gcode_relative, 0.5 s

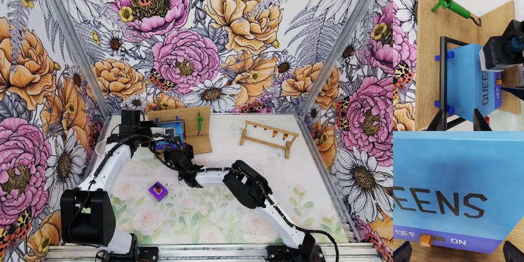R 458 156 63, 92 27 -28, 27 -96 -1, 92. L 426 215 225, 69 -41 -59, -68 -8 -73, 30. Camera -134 67 880, 65 -1 -76, -1 -100 0

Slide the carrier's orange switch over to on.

T1 G91 G1 X7.0 Y1.6 Z-0.5 A0.0 B0.0 C0.0 S93.0
T2 G91 G1 X0.0 Y0.0 Z0.0 A0.0 B0.0 C0.0 S29.6
